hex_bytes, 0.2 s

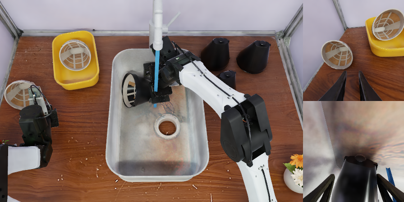R -2 780 447, -42 89 18, 22 29 -93, 93. L -372 780 376, -34 45 83, 94 21 27, 29. Camera 853, 1 89 45, 100 -1 0

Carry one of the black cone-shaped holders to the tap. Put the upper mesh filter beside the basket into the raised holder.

77B80F75E81270B7C90117E97F38E6809801805AE8
